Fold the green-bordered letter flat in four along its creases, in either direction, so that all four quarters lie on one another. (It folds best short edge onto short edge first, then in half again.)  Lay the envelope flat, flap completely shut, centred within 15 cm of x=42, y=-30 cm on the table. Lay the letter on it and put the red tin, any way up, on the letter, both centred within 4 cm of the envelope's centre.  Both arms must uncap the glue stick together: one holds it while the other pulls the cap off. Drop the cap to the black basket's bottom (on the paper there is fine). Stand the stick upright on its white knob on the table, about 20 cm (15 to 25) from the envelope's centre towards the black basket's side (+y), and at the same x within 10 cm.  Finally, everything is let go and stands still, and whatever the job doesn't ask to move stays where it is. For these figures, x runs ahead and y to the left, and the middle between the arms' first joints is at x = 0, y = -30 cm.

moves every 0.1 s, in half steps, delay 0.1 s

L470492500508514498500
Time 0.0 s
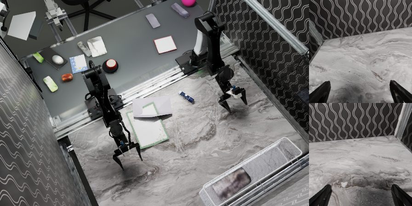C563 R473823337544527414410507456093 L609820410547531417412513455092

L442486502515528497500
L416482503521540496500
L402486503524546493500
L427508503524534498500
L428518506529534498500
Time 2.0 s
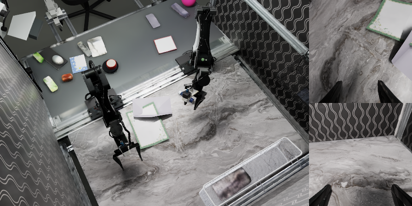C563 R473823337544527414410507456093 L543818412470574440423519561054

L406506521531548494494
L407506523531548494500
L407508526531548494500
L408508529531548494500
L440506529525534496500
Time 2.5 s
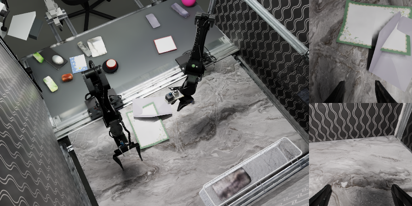C563 R473823337544527414410507456093 L523819412458583463446510584047

L440506530525534496500
L435508530528536495500
L448506524523530497500
L443508528524532498500
L454508534524530498500
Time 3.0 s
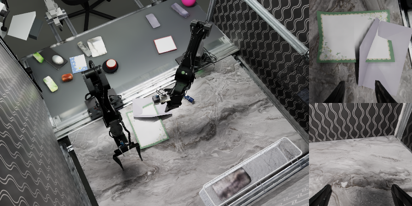C563 R473823337544527414410507456093 L510821413455587482465502594047

L449506526524530498500
L461504529520524497500
L471508532520520497500
L478508531520518497500
L476508526519518499500
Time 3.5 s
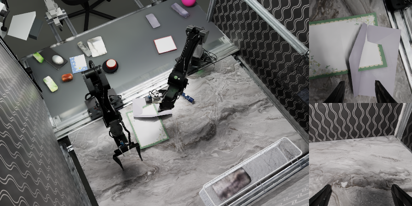C563 R473823337544527414410507456093 L502822414455589494478495597047

L476508526519518499500
L481508526517516498500
L483506527517514498500
L483506527517514498500
L483506527517514498500
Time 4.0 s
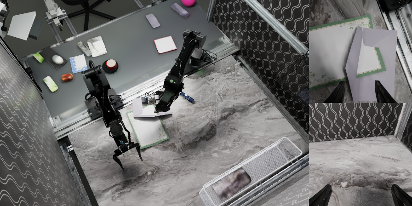C563 R473823337544527414410507456093 L498824414456590501486492599047

L488502525514510499500
L494500527514508499500
L500498525513506501500
L499498522512504500500
L497500521512504500500
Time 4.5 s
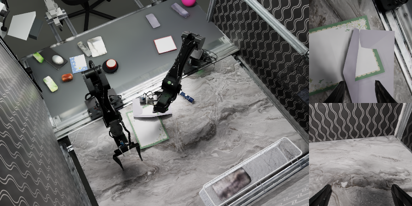C563 R473823337544527414410507456093 L496825414456590504489490599047

L500500521512504500500
L498500520512504500500
L500500516509502500500
L499500511
L500500504
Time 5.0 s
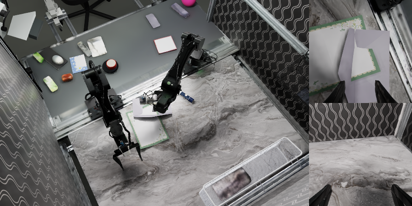C563 R473823337544527414410507456093 L496825417456589509491485598047

hold
hold
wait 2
L508516477
L514530458
L518544448
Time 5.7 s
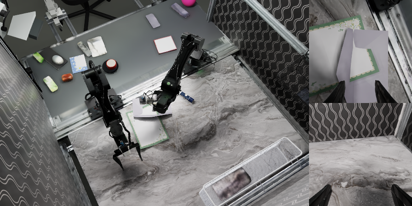C563 R473823337544527414410507456093 L496826416456589511492484598047

L522550444498500499500
L511544460
L497538473495502502500
L486534488494502503500
L484536491495500502500
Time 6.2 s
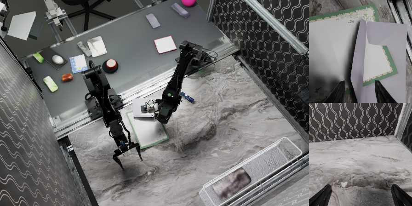C563 R473823337544527414410507456093 L498835409457590512491483598047

L489532499
L494526503
L500520504
L502510513501498498495
L502502524501498498495
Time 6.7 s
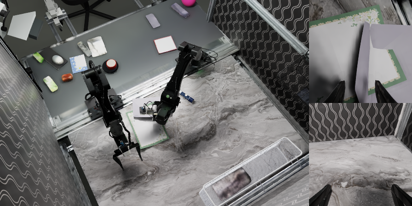C563 R473823337544527414410507456093 L496837408456589510493486599046

L504496534501498498494
L502482538500496500494
L500470521495496502494
L499466506492496502494
L501472498492496502494
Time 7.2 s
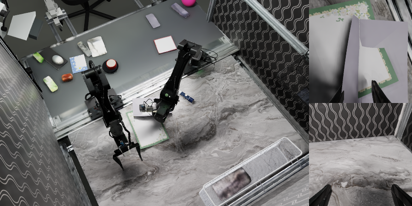C563 R473823337544527414410507456093 L496839414458590514493482598035

L503480499495496502494
L503482499495496502494
L504482500495496502494
L504482500495498502494
L503488499496498500494
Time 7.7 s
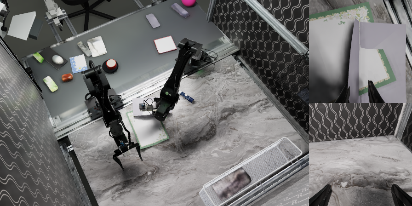C563 R473823337544527414410507456093 L495837414457589512493484598025

L502496497498498499494
L503504499501498498494
L504506500501500498494
L504506500501500498494
L503506499501500498495
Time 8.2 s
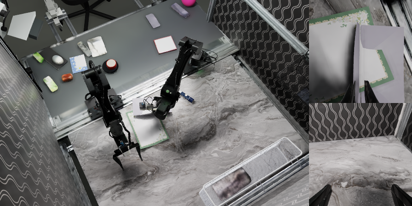C563 R473823337544527414410507456093 L495836414456589510492485599014

L503504499501500498495
L503504499501500498495
L503504499501500498495
L502504501
hold
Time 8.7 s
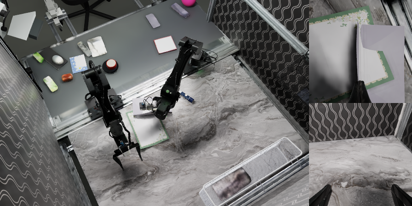C563 R473823337544527414410507456093 L495836414456589510492485599001

hold
R503498504503498502500 L501474507492500498500
R505496507508498502500 L498446515481500496500
R507492508511496504500 L500418521472500496500
R507486504508496502500 L497422514475500500500
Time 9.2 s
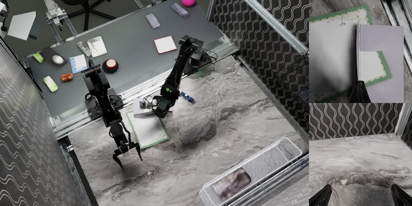C563 R472824338543531415410507457093 L496833415458590507492488599001

R511486504510496503500 L502416505471498502500
R514490508514494503500 L513424505471494498500
R516488509514492503500 L517428510472494496500
R517486510514492503500 L527428485476484498500
R520490513518492505500 L542438462480474498500
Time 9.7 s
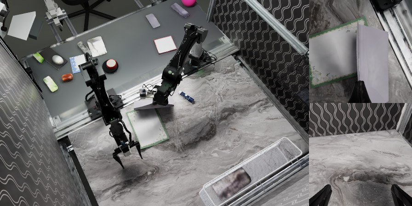C563 R473822339544537418411508456093 L497818418459591491491506599001

R519494515516492504500 L546458455487470499500
R517494514516492504500 L555462439489468499500
R515496515517494503500 L555456430486470501500
R517492514517492503500 L556450421485470503500
R517486514515492502491 L558458418486470501500
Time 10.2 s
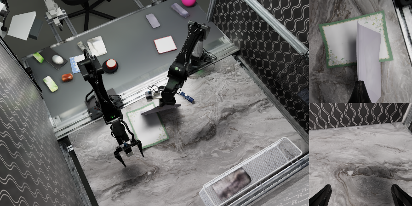C563 R475822342544547424412508454093 L507812410464591480475512596001

R517486514515492502491 L558468418488472500500
R518488517515494502495 L558482418491472500500
R516490513512494500500 L538494441496480500500
R514488512512494500493 L539498442497480498500
R514486512513496501493 L541494436494480499500
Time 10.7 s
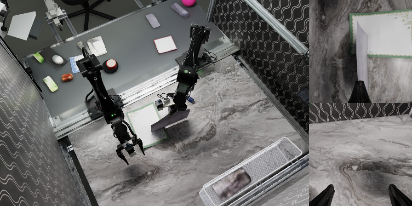C563 R476823344545555430413510452084 L518808397469590469460517590001

R518480512513494501500 L552490419491476500500
R516480509510496499500 L543492435491480500500
R512484511510496499493 L543494435492478498500
R513488514512496500493 L543496432492476498500
R516484516513494501500 L551496416489472499500
